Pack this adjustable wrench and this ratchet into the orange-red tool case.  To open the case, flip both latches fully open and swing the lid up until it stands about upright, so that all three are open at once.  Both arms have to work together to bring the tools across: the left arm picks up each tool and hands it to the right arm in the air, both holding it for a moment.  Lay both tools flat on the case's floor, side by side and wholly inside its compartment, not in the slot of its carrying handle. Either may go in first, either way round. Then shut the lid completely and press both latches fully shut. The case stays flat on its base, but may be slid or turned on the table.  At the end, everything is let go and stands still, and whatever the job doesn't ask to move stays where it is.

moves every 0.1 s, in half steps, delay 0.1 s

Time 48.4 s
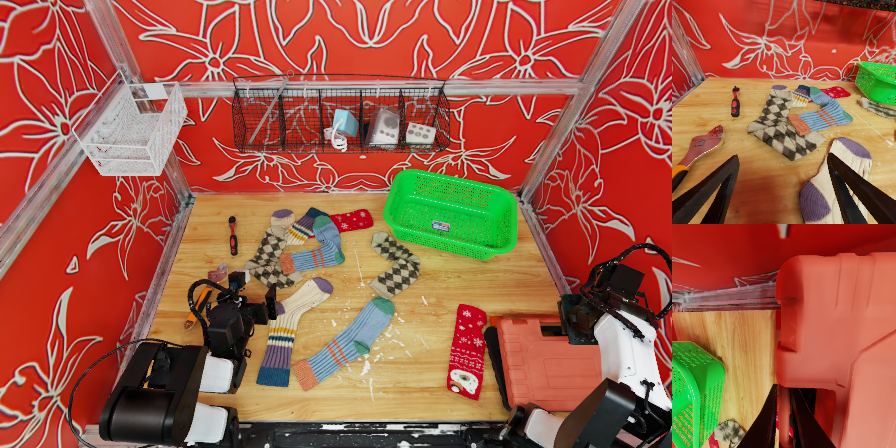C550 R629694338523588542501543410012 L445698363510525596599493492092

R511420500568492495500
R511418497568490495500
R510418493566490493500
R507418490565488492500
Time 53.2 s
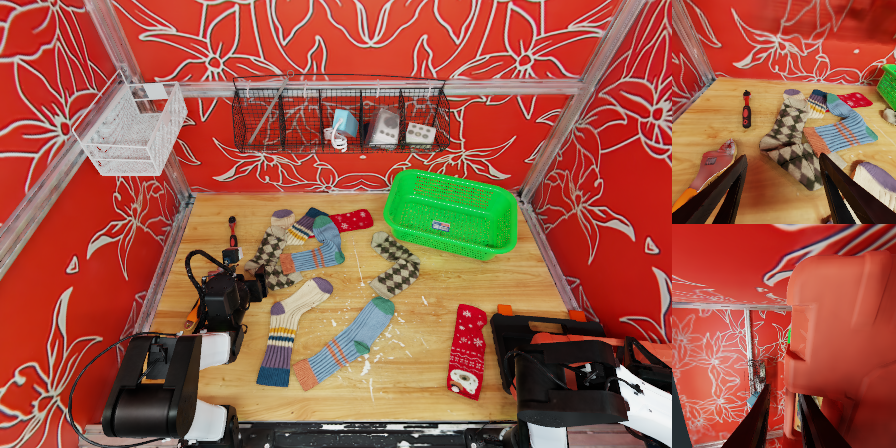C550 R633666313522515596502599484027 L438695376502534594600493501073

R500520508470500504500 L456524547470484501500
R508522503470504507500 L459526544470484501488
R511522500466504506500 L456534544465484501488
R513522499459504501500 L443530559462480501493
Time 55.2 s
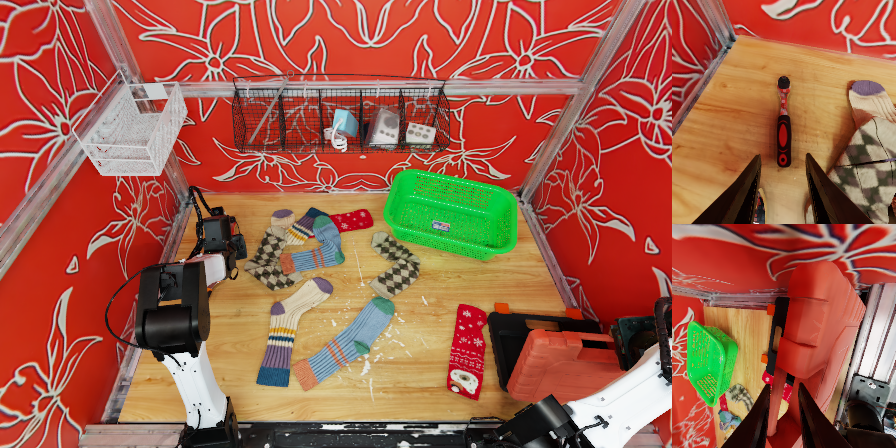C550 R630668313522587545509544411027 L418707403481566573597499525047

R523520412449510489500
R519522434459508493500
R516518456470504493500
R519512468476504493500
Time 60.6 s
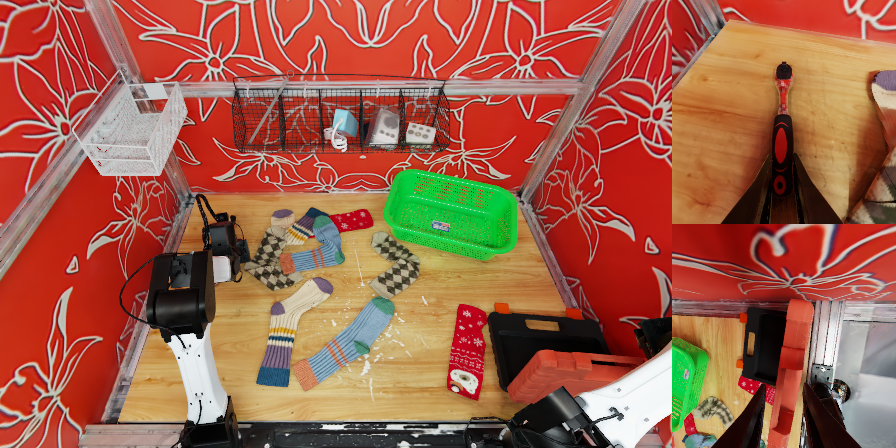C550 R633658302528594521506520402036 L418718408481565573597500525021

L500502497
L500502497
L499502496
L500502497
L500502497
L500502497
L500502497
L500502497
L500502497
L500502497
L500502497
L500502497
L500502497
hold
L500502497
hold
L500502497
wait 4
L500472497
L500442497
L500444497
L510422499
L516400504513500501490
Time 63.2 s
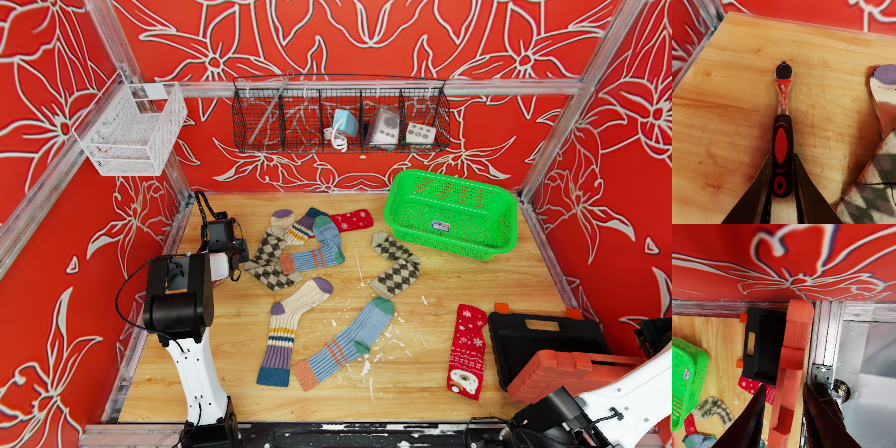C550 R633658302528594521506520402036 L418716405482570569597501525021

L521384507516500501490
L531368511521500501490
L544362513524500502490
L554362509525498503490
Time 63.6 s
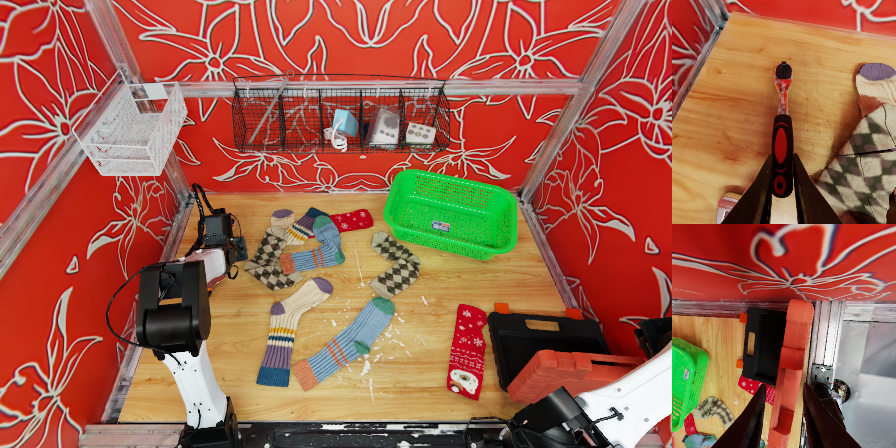C550 R633658302528594521506520402036 L420708400483574565597501524021

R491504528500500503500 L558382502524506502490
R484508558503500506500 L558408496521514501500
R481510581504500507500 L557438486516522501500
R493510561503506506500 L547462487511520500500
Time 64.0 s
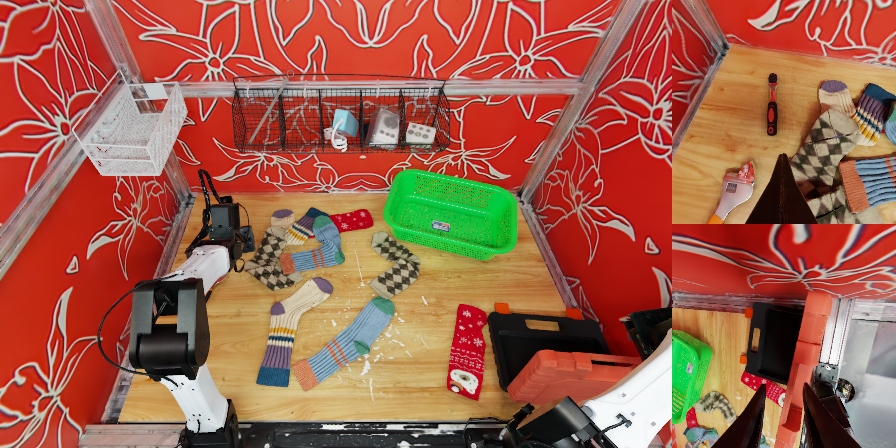C550 R630659308526594523511521403036 L428694398485569571598501520000

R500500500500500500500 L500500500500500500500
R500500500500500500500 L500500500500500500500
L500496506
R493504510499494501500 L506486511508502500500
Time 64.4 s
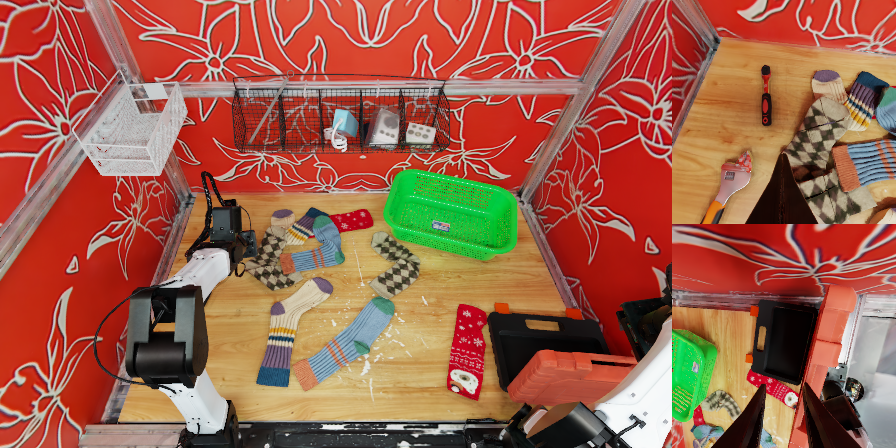C550 R629659312525594524510522403036 L431695394488572568599501516000

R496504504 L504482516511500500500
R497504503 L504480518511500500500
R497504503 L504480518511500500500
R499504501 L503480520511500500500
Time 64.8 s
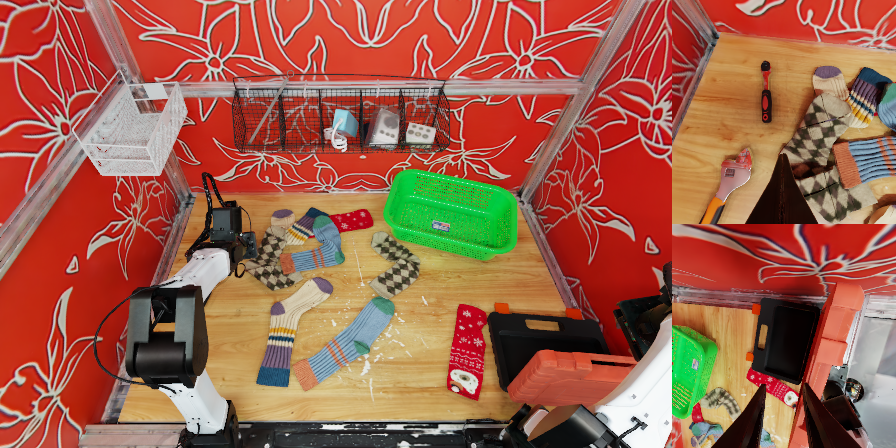C550 R629659312524594525512522403036 L431696394488573567599501516000

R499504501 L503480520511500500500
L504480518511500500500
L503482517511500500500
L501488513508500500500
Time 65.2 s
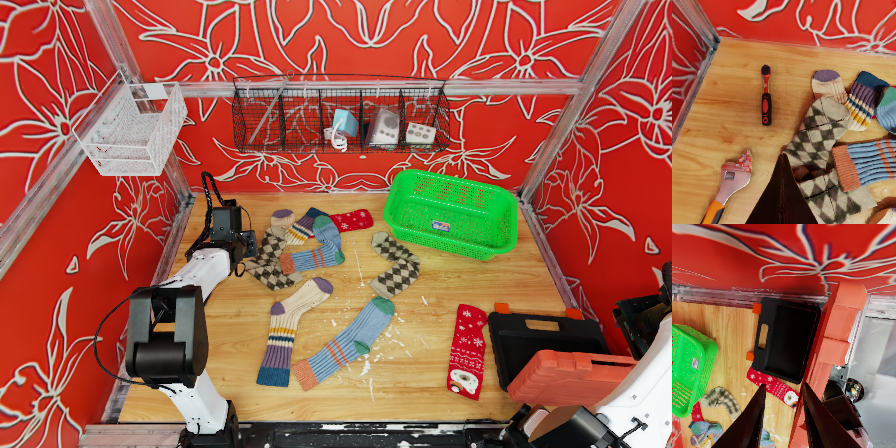C550 R628659313524594525512522403036 L431695395488572569599501516000

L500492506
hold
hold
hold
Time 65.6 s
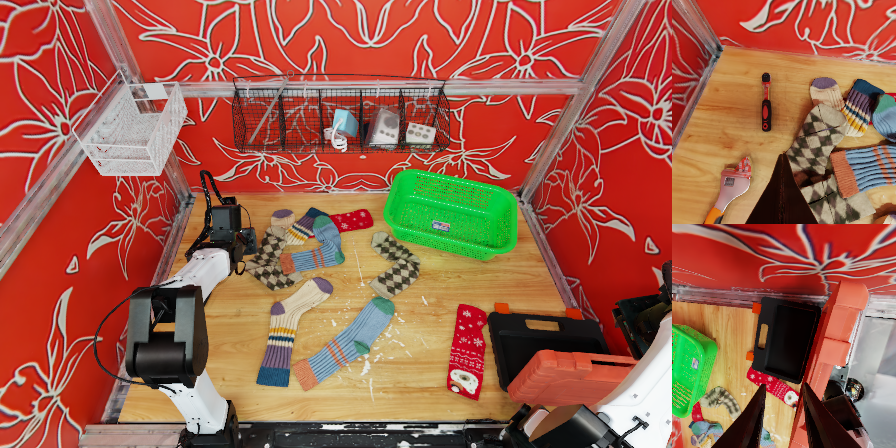C550 R629659313524594525512522403036 L431693396488569571599500516000

L500502497
L483512520500496500518
L464522541503494500518
L469520542503494500513
L457524551504494501518
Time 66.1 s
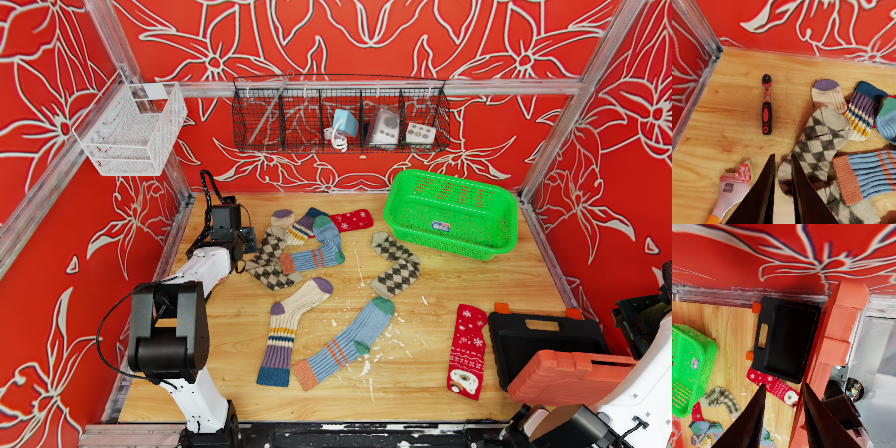C550 R628659313523594524512522403036 L429695399487569571598500518018

L457516556506494500518
L464508552507494501510
L469516545504496501511
L476522538504498501511
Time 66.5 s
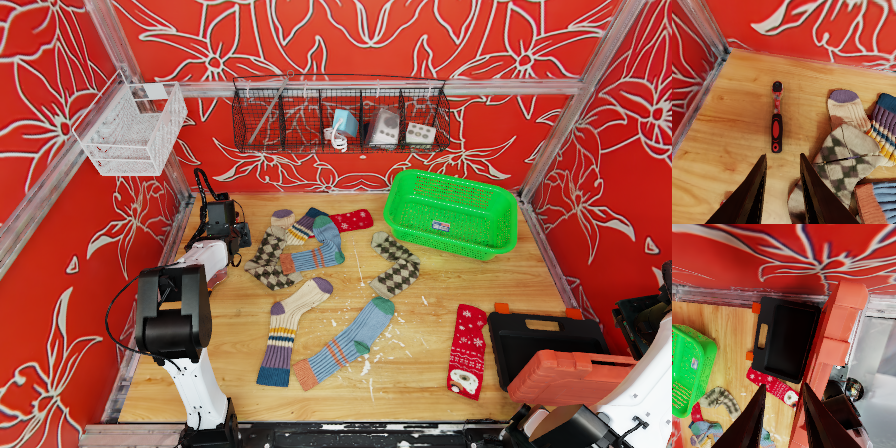C550 R628659313524594524512522403036 L423698406484568572598500522038

L476524538504498501506
L480520528
L486518523
L491514520
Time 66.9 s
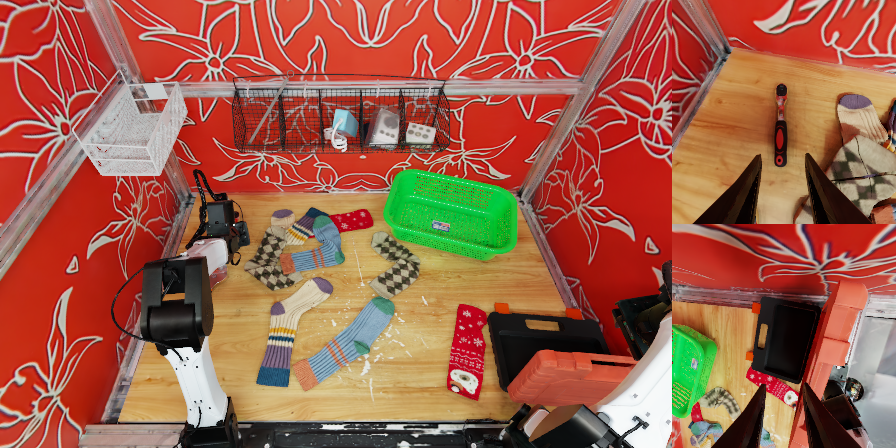C550 R629659313524594524512522403036 L420702410482567572597500524046

L491518520
L491522517
L490522516
L490520516
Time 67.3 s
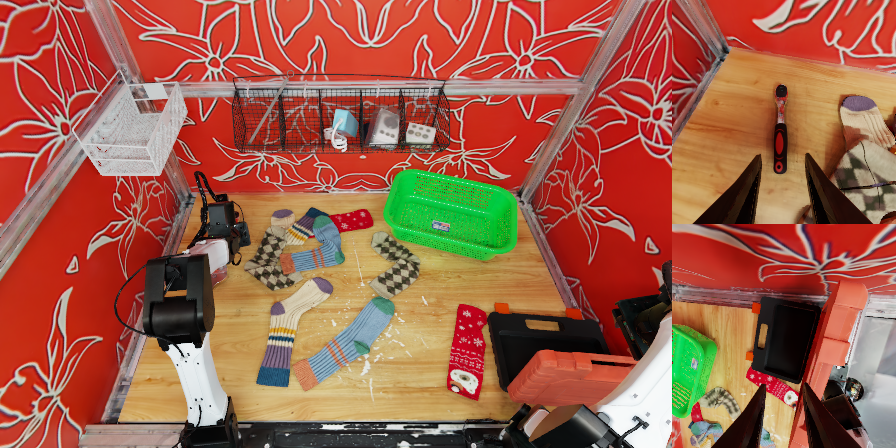C550 R629659313524594524512522403036 L420705411482567572597500524046

L490518516
L491514514
L493510513
L493506510
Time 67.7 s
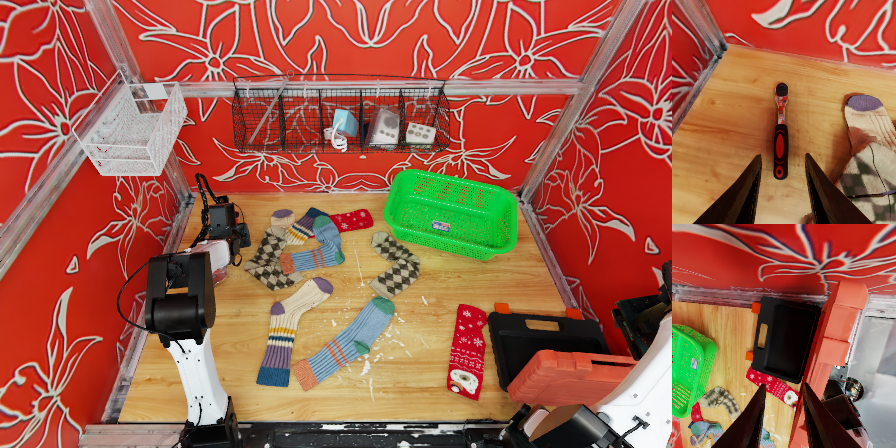C550 R628659313523594524512522403036 L420707412482567572597500524046

L493504510
L494506508
L493506507
L494508506
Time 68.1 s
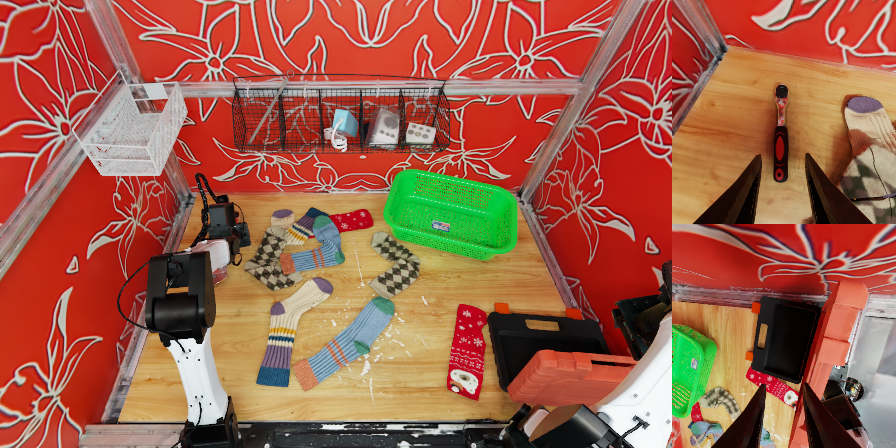C550 R628659313523594524512522403036 L419707413482566573597500524046

L497506503
hold
hold
hold
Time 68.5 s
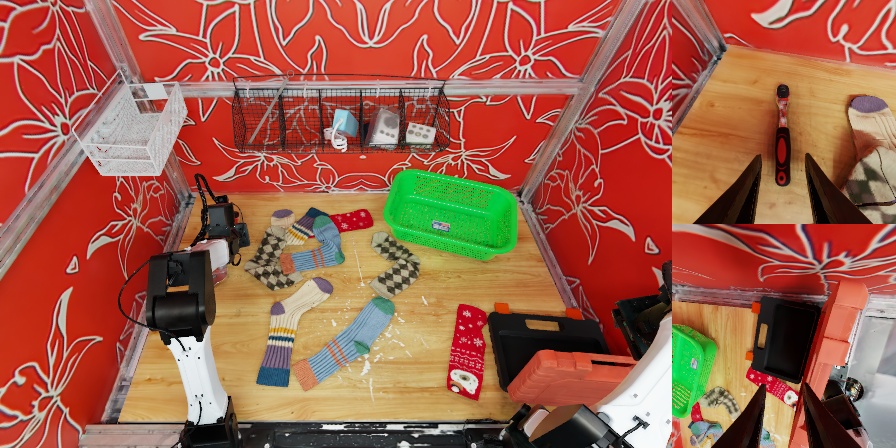C550 R628659313523594524512522403036 L419708414483566573597500523046

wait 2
L500518506
L497532511
L496542513
L497534508
L497522508
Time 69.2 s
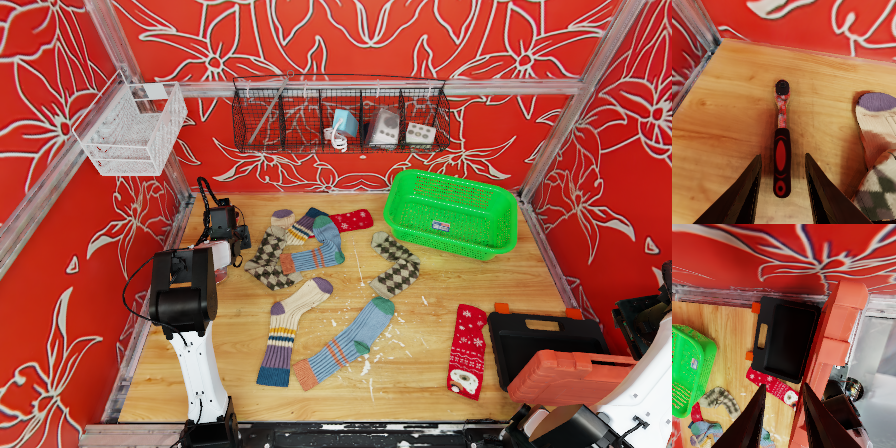C550 R628659313523594524512522403036 L419713415483567572597500523046

L496512510
L496512510
L496516507
L497512503
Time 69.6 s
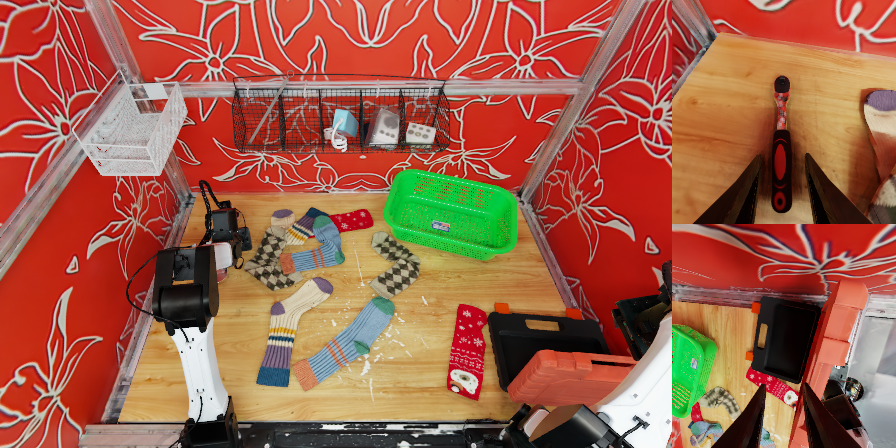C550 R628659313523594524512522403036 L418716416483567572597500523046

L497512503
L497512503
L497516503
L496514501
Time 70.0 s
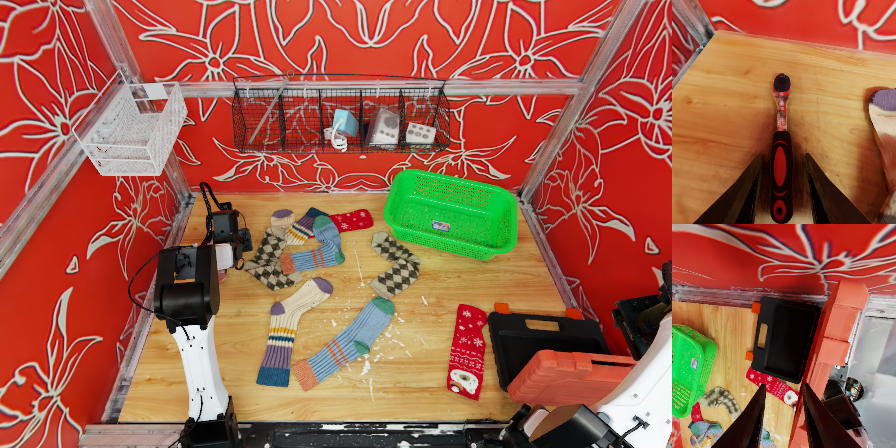C550 R628659313523594524512522403036 L418718417483566573597500523046

L497508500
L497504500500500500460
L499504499500500500460
L499506499500500500475
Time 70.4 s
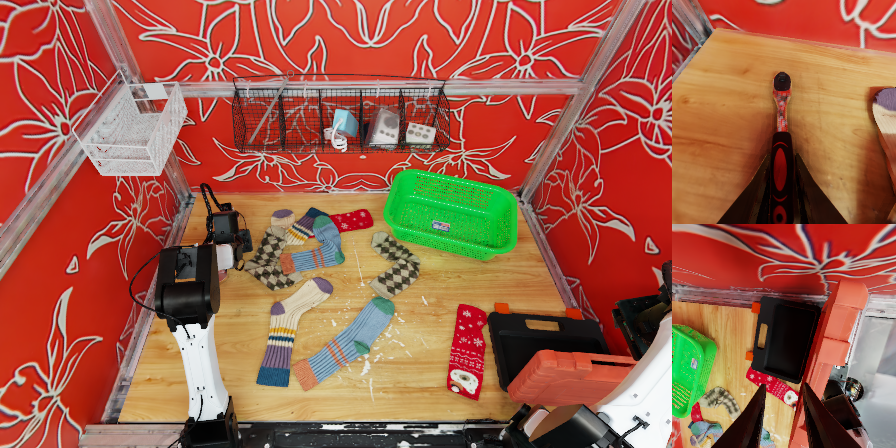C550 R628659313523594524512522403036 L418718417483566573597500523024

L499506499499500499479
L499504499499500499479
L497506497497500500479
L497504497
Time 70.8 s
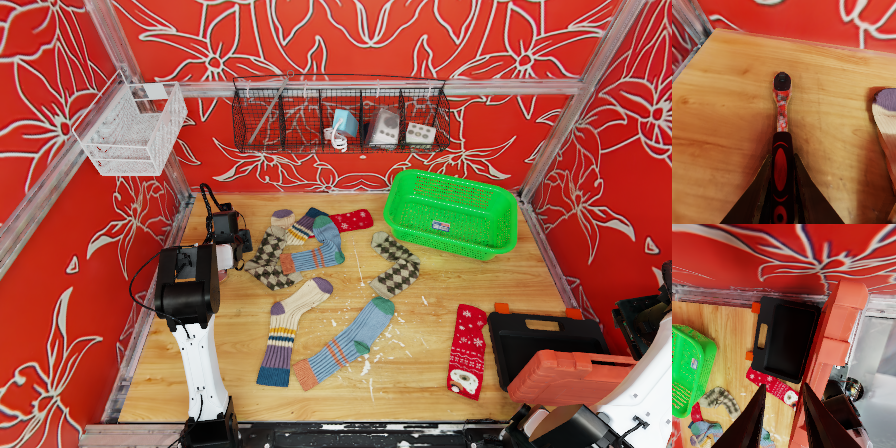C550 R628659313523594524512522403036 L418718417483566573597500523022

L499504496
L499504496
L499504496
L500504497
L500504497
L500504497
L500504497
L500504497
L500504497
L500504497
L500504497
L500504497
L500504497
L500504497
L500504497
L500504497
L500504497
L500504497
L500504497
L500504497
L500504497
L500504497
L500504497
hold
L500494497
L500484497
L500464497
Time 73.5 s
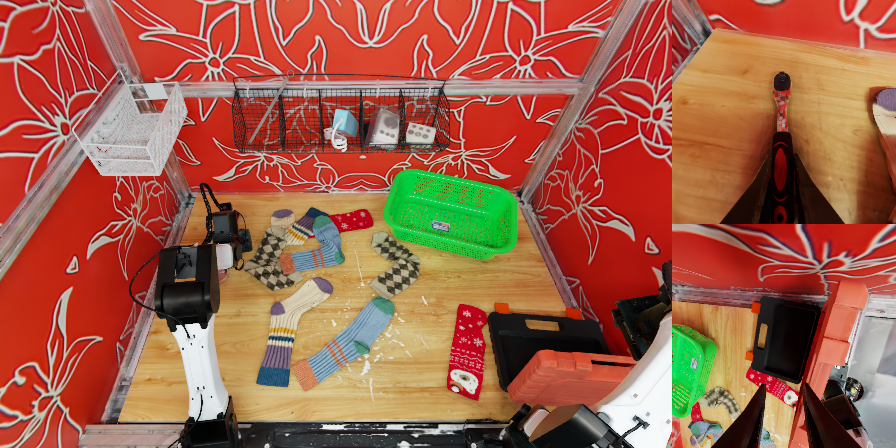C550 R628659313523594524512522403036 L418718417483566573597500522022

L500444497
L501446496
L500450497
L501454504507500501490
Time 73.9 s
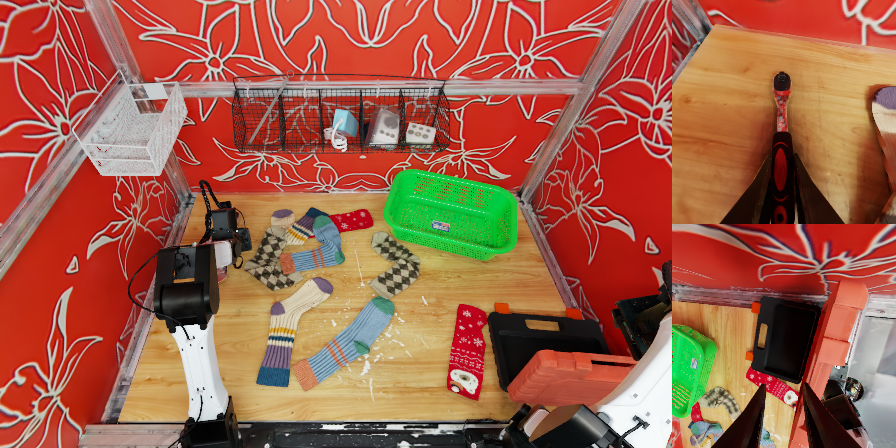C550 R628659313523594524512522403036 L418717416483569570597500523022

L501454507510500501490
L501454507510500501490
L501454507510500501490
L501456510510502501490
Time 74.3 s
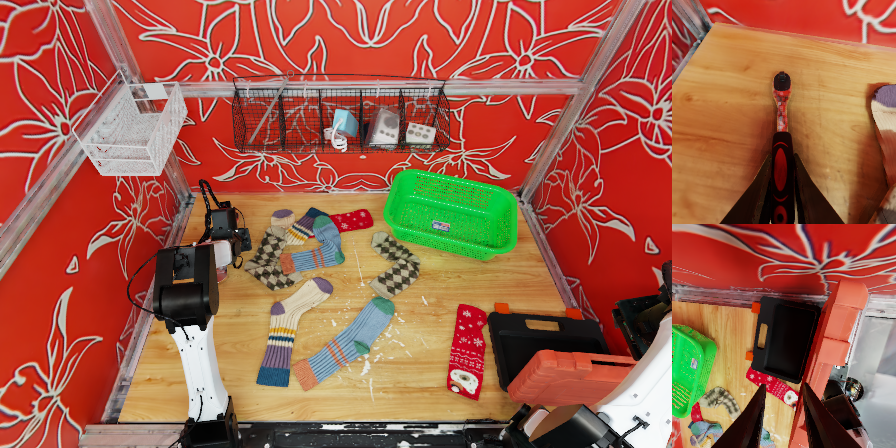C550 R628659313523594524512522403036 L418717416484570569597501523022

L501460513513500501490
L500462517513500501490
L500468517513500501490
L500476514511500500490
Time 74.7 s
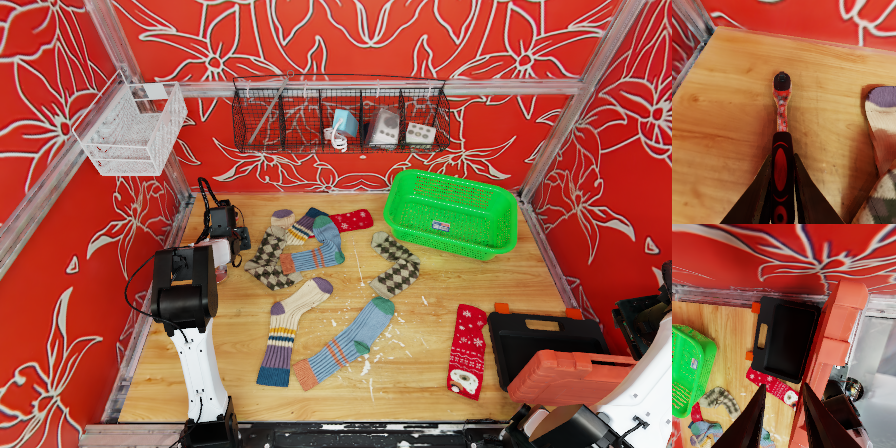C550 R628659313523594524512522403036 L418714415484570569597501522022

L501484513510500501490
L501488510507500501490
L500494506
hold
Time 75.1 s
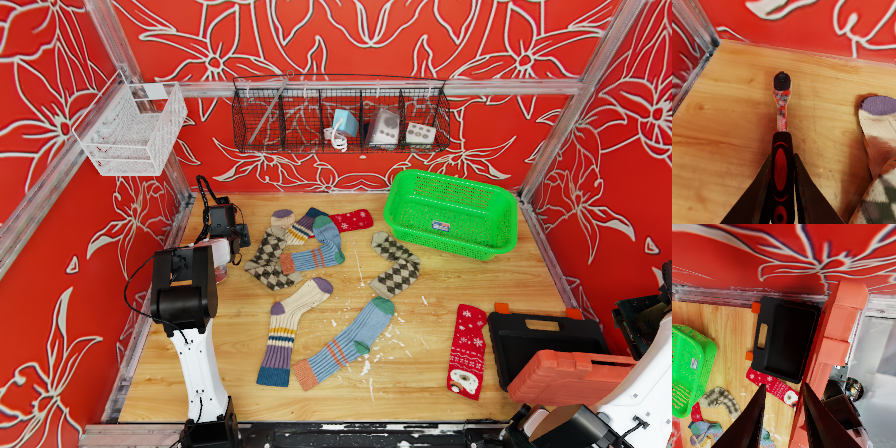C550 R628659313523594524512522403036 L418712417483567572597500523022

hold
hold
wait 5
L509474492
L516448487
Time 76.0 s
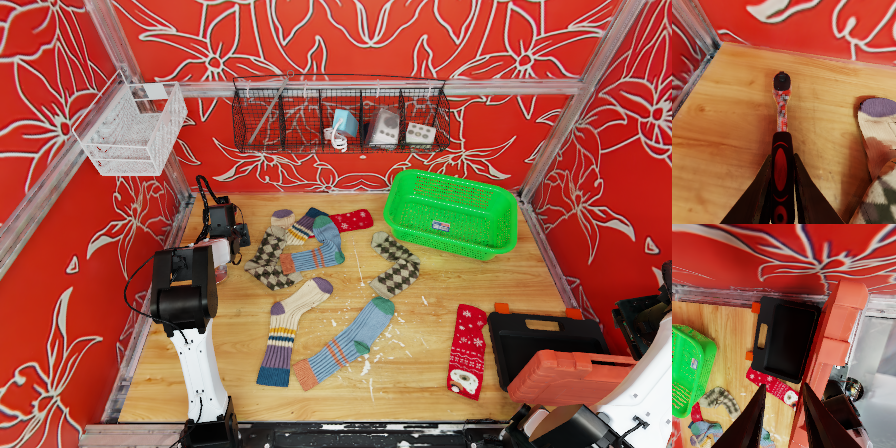C550 R628659313523594524512522403036 L418712417483566573597500523022

L530428476
L543424469
L555434462
L541472465490500496490
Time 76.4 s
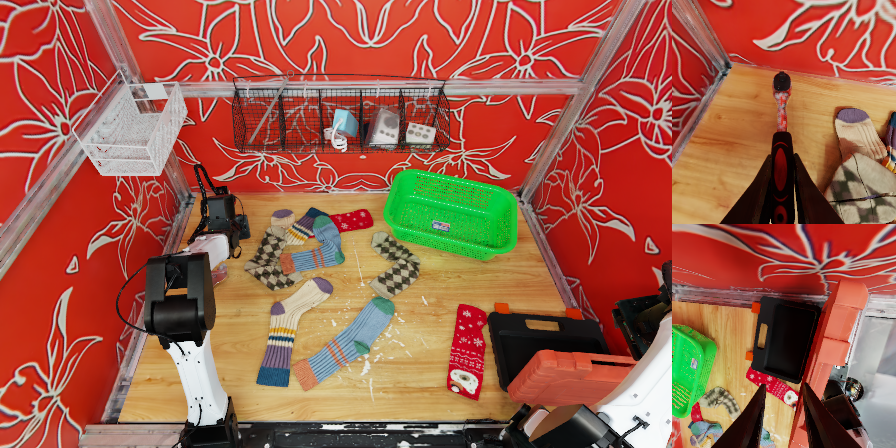C550 R628659313523594524512522403036 L421697415482563576597501522022

R494504528500502503500 L541496456487504496490
R487510558503506506500 L547510448486510497490
R486512579504510507500 L560508441486514497490
R474510573503510506500 L575502442490524499490
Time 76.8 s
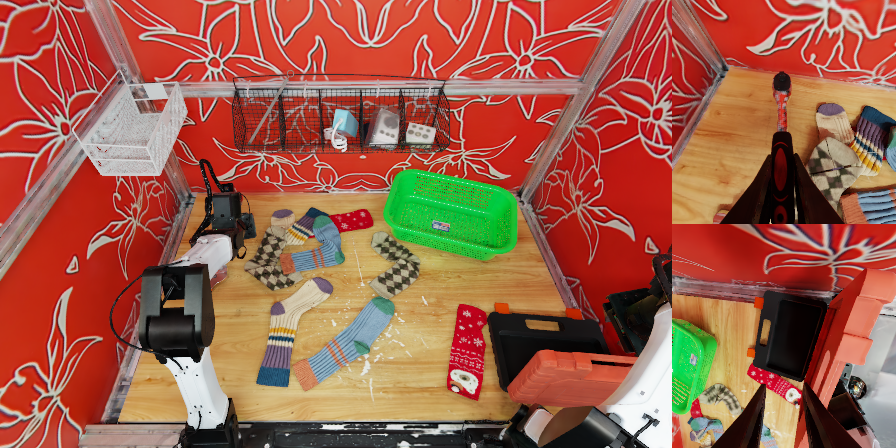C550 R626661318520595523514521403036 L428692409485564575598500519022

R462508563504508504500 L581500445493530499490
R449506556503502503500 L579508444493534499490
R443508548501500504500 L584516445493536499490
R439512541497498506500 L586518445494538500490
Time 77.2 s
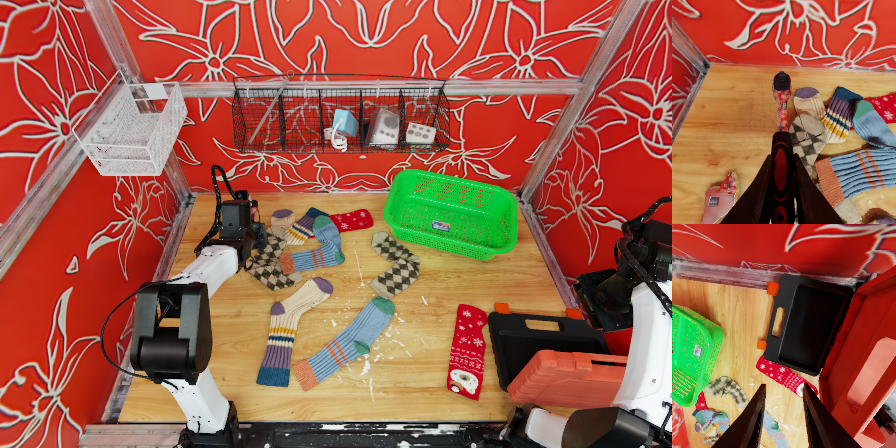C550 R617664328515596523517521404036 L439690400494565576600501507022

R436514538497498506500 L588516447496538499490
R457510525 L567508465499530499490
R456510524499500504500 L564504468500530497490
R450512527496498504500 L568504463500530497490
